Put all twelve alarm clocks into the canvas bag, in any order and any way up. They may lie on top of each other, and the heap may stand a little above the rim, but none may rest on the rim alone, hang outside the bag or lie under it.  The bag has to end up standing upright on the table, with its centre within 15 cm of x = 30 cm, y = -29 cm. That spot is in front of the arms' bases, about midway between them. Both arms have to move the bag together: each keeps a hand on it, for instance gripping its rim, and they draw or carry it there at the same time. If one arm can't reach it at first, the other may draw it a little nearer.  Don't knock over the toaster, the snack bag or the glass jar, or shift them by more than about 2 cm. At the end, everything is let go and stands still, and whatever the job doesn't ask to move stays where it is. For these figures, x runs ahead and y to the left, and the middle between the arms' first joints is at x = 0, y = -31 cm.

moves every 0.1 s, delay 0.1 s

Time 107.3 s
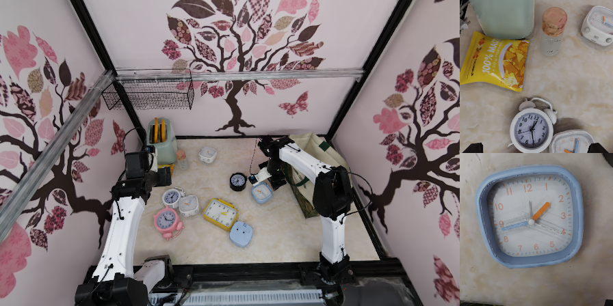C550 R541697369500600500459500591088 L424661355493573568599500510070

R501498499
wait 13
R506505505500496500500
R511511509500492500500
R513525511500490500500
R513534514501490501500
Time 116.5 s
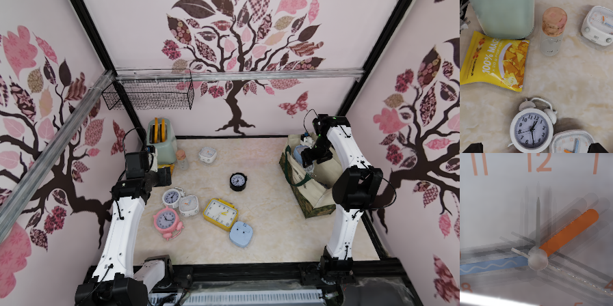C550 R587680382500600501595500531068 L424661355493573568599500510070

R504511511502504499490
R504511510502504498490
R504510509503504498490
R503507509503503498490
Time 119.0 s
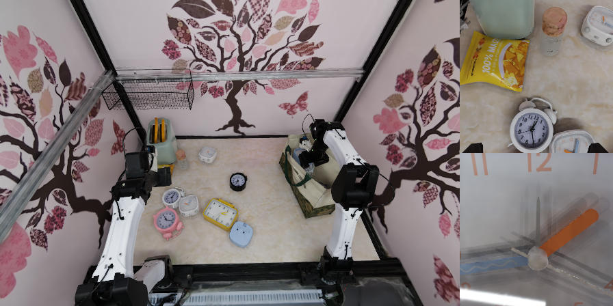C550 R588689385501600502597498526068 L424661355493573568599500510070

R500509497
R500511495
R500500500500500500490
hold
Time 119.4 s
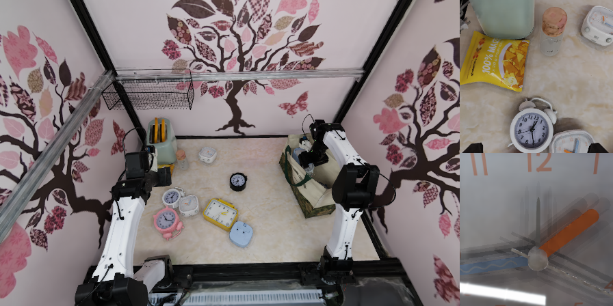C550 R588690386501600504597498526068 L424661355493573568599500510070

hold
hold
hold
hold
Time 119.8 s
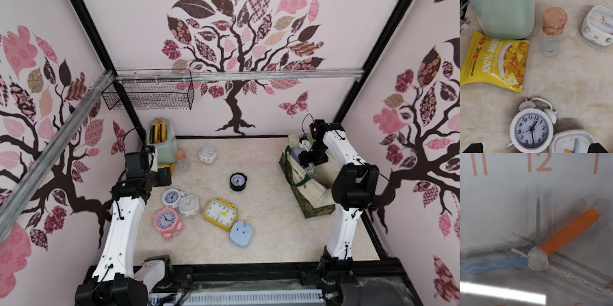C550 R588690387501600505597498526068 L424661355493573568599500510070

R500500498500500500514
R500501498500500500514
R500501499500500500512
hold
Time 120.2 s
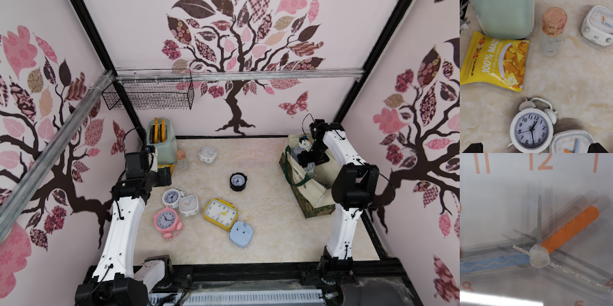C550 R588690387501600505597498526080 L424661355493573568599500510070

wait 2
R499486495499500500500
R499472492497500500500
R498457489501502501500
R497451485503503502500
R494453477505505503510
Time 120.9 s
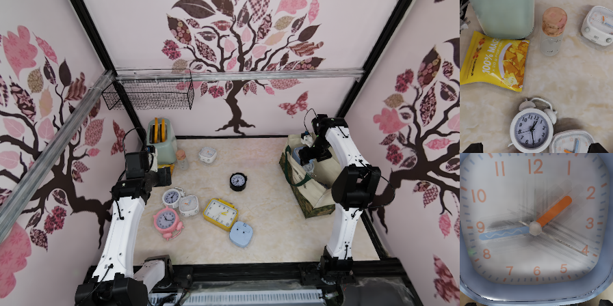C550 R588682387501600507597497525081 L424661355493573568599500510070

R490443476510507503510
R478434476515511504506
R467433473517513505500
R458451473512512505500
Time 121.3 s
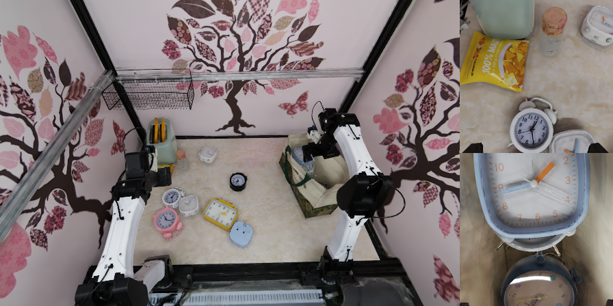C550 R587666381501599517599497516090 L424661355493573568599500510070

R454470475507511505500
R456484478503512504500
R472493485501510503500
R473495486501510502500
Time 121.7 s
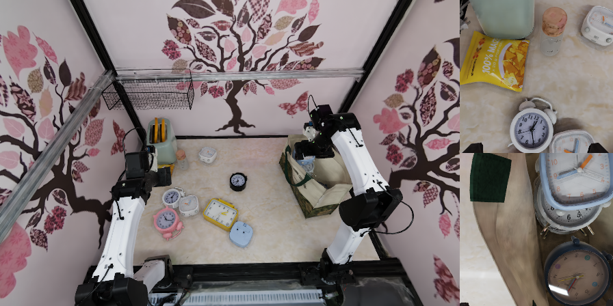C550 R572657373498597524600500508090 L424661355493573568599500510070

R470494484502510501500
R464493481502510501500
R470492485503507501500
R473495486502508501500
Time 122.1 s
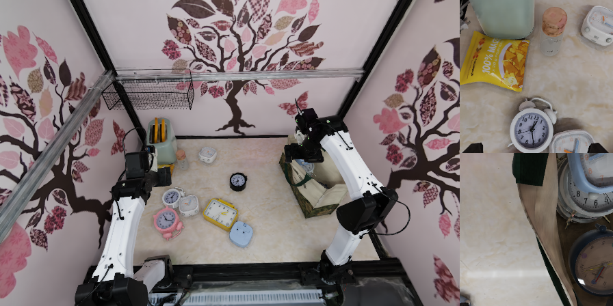C550 R561657369498597523600501501090 L424661355493573568599500510070

R472500485501509500500
R466502483501510500500
R472501486501507500500
R474504488500508501500
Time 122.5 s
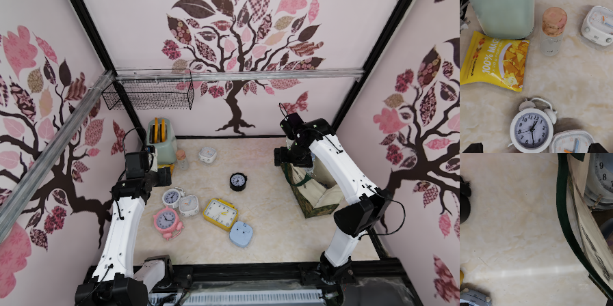C550 R551658364499597523600502495090 L424661355493573568599500510070

R473508489499509500500
R466513487498509500500
R471512490498506499500
R472517491497507499500
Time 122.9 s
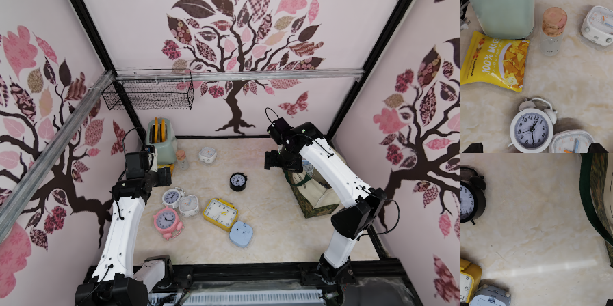C550 R542660360499598522599503489090 L424661355493573568599500510070

R472518492497508499500
R466521490497509499500
R472516492498506499500
R471517494498507499500
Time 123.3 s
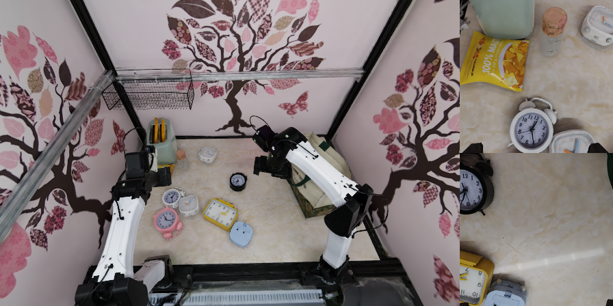C550 R533665356501599517599502483090 L424661355493573568599500510070

R469516494498508500500
R463519493498508500500
R470514493499505500500
R470514492499506501500
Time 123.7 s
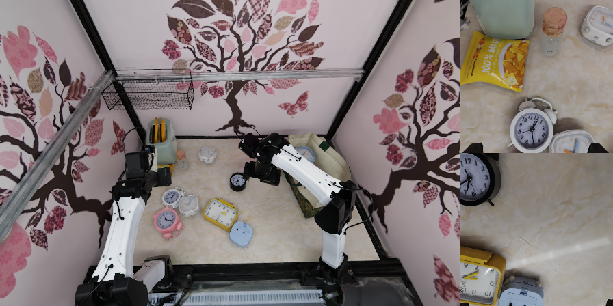C550 R524672353504599513597499477090 L424661355493573568599500510070

R468514493499507502500
R461518491498508502500
R467516492498505502500
R468518490497505502500
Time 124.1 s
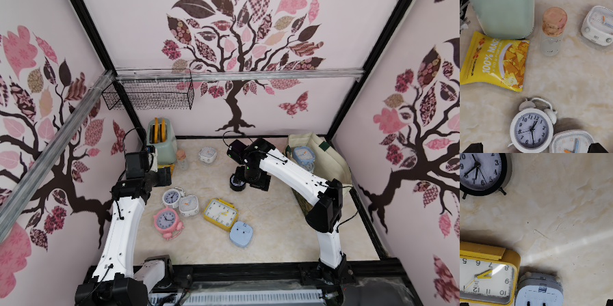C550 R517676351504599511596499472090 L424661355493573568599500510070

R468517490497506502500
R461520489497507502500
R468517489497505502500
R469519487496505501500
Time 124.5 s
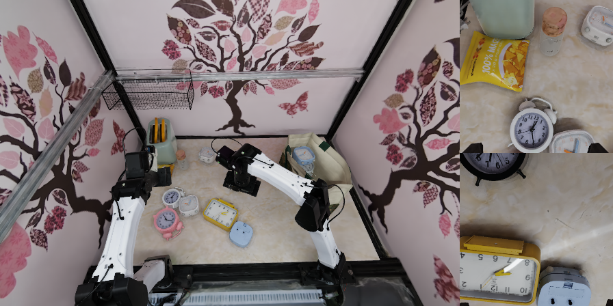C550 R505682348503600508594500466090 L424661355493573568599500510070

R469519487496506502500
R466520487496507502500
R472519486496505501500
R475517487497504500500
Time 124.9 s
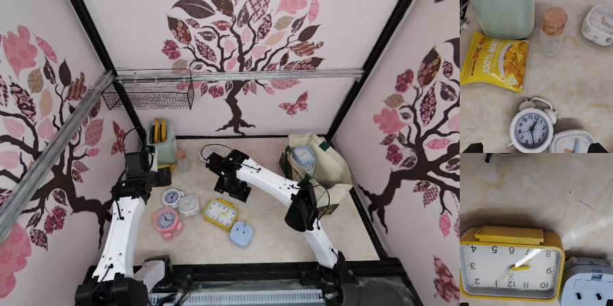C550 R497688344502600504592500461090 L424661355493573568599500510070

R479513489497504501500
R480512490498504501500
R484512489497503500500
R485511490498502500500
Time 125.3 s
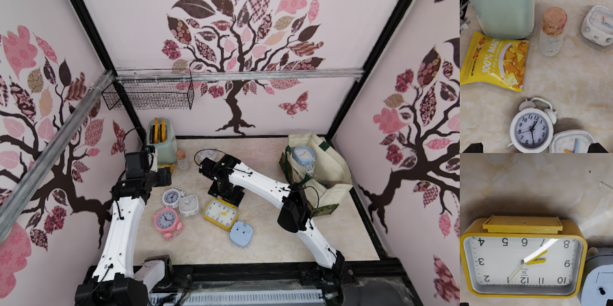C550 R491692342501600502590500457090 L424661355493573568599500510070

R487510491
R489509492498501499500
R489508493
R489508493
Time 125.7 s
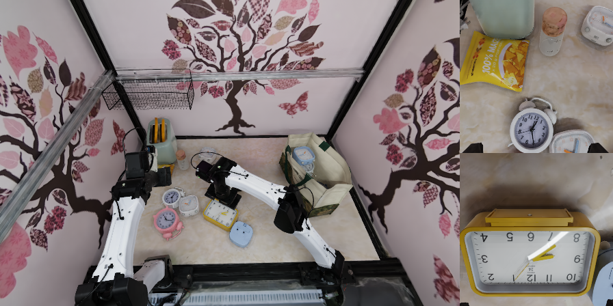C550 R487695341500600501589500455090 L424661355493573568599500510070

R492509490497500498500
R495507490497500498500
R497506491
R500505492
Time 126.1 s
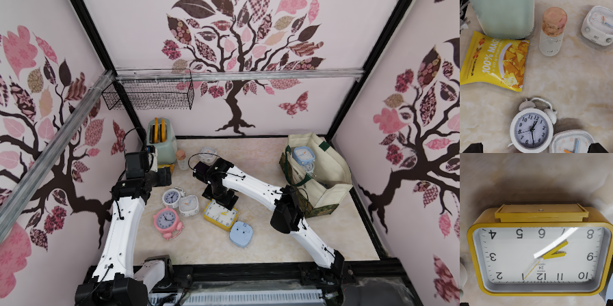C550 R485696340499600500589501454090 L424661355493573568599500510070

R500504493
R500504493
R500504493
R499504494
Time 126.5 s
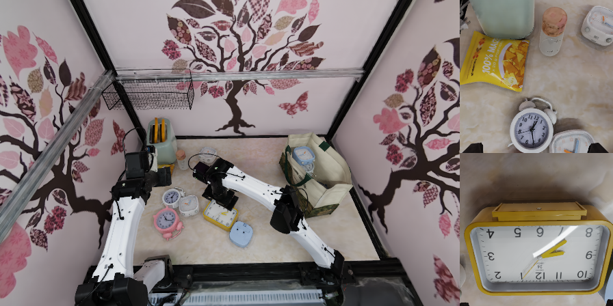C550 R485696340500600500589500453090 L424661355493573568599500510070

R499503496
R500501498
hold
hold
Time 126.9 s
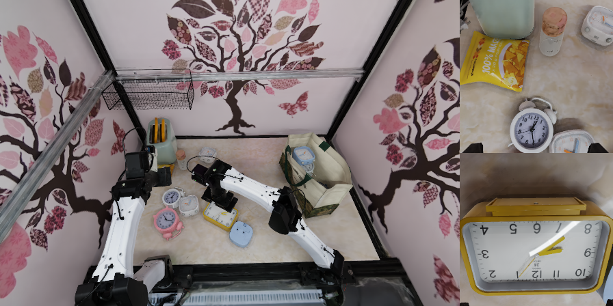C550 R485697338502600498589498454090 L424661355493573568599500510070

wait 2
R505501509
R509504517
R514509525
R516513530
R515513529
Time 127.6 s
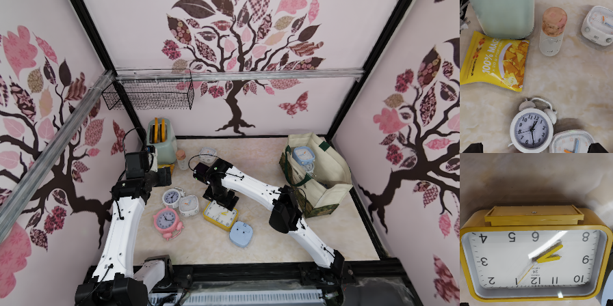C550 R487699341503600498589497454090 L424661355493573568599500510070

R509513524502498502500
R505514517502497502500
R504514514501497502500
R501507514502498503500
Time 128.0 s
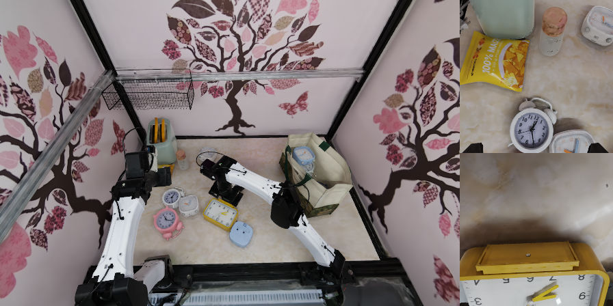C550 R491704347504600497588495454090 L424661355493573568599500510070

R501504514503499503500
R502506511502499502500
R502507508
R501507508
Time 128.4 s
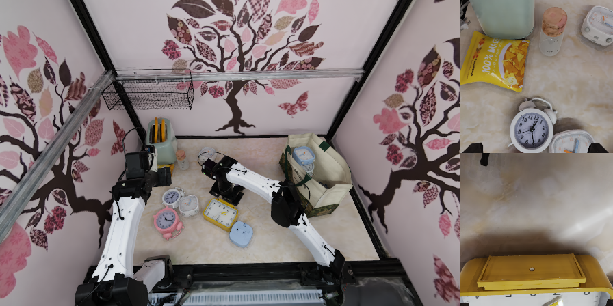C550 R491706349503600497589496454090 L424661355493573568599500510070

R501507508
R502505508
R501501508
R501499508
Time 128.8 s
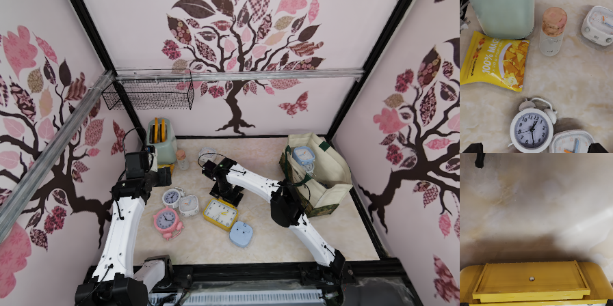C550 R491708349503600497589496455090 L424661355493573568599500510070

R501498508
R501498507
R501498507
R502498506
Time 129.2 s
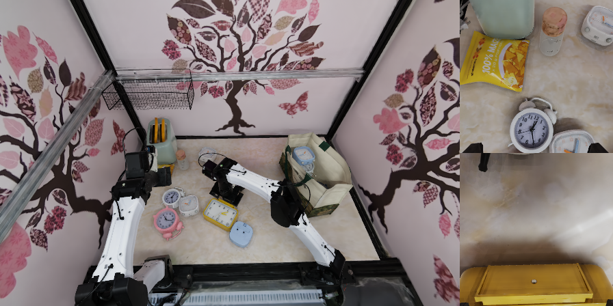C550 R491709350502600497589497455090 L424661355493573568599500510070

R501497504
R500496502
R499495500
R499495500
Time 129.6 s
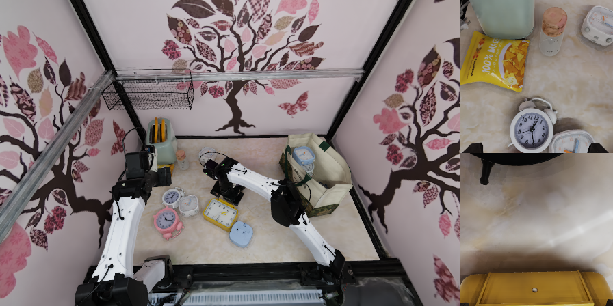C550 R492709351502600498589497455090 L424661355493573568599500510070

R499495500
R499495500
R499495500
R499495500
R500496500
R500497500
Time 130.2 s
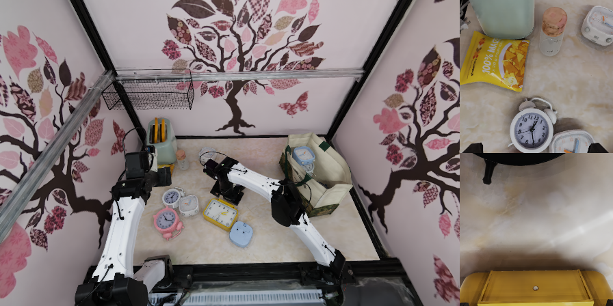C550 R492709351501600498589498455090 L424661355493573568599500510070

hold
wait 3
R501504500
R500507500
R500510499
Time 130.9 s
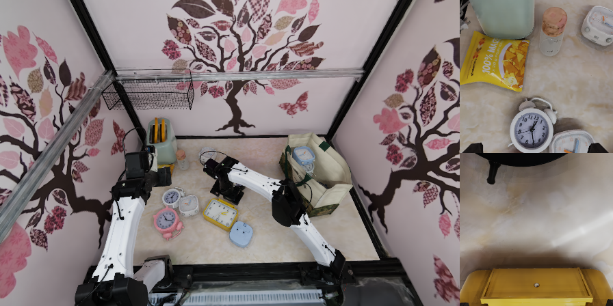C550 R492708351501600499589498455090 L424661355493573568599500510070

R500512500
R500513500
R498511501
R498510502
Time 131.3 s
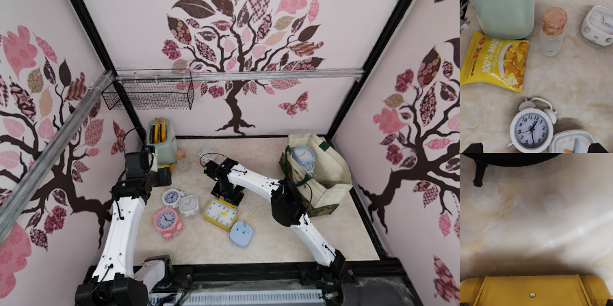C550 R492711351502600498589497455090 L424661355493573568599500510070

R500500500
hold
hold
hold
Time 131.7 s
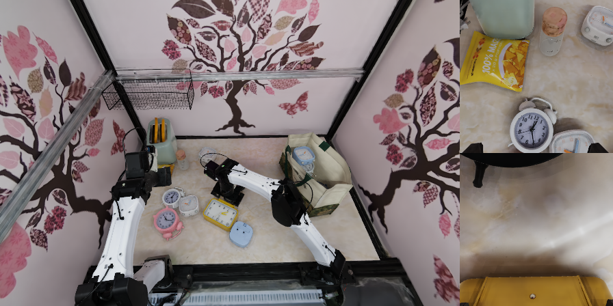C550 R492711351502600498589498455090 L424661355493573568599500510070

hold
R499497503
R499494506
R499494505
R500498504
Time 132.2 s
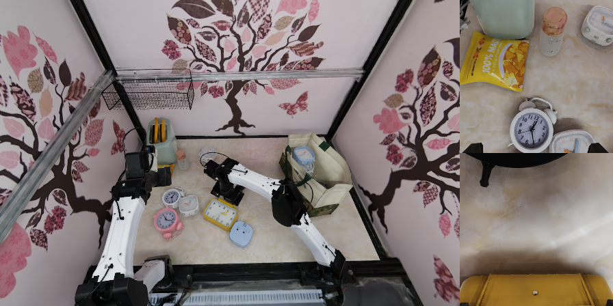C550 R492709352500600500589500455090 L424661355493573568599500510070

R503505501
R504506500498500498500
R503506501
R503506501
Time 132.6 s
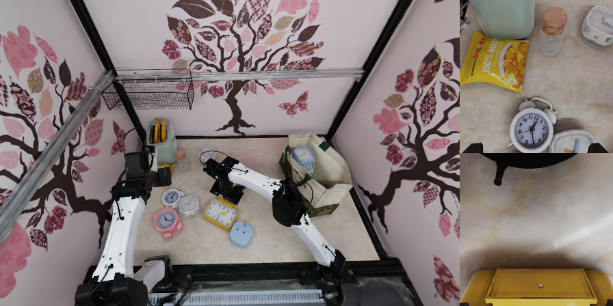C550 R491708352500600500589500455090 L424661355493573568599500510070

R503506501
R502506501
R501506500
R500507499
